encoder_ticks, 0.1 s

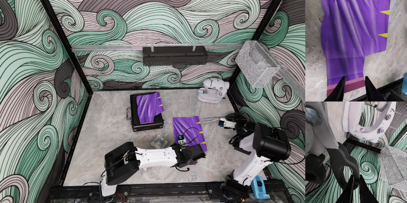R joints -28 108 28 71 -15 -108, 405 -468 106, 97 -22 -14, 19 23 95, 10. L joints -74 110 75 -29 -12 -76, 156 -121 67, 32 -36 -87, 1 -92 39, 37. Camera -116 75 884, 64 -1 -77, -2 -100 -1
1734,3276,2361,2860,1880,819,10,1205,3297,2905,1714,1912,1181,37

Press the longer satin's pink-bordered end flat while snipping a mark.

1739,3270,2345,2868,1886,827,0,1251,3321,2940,1678,2084,1242,36
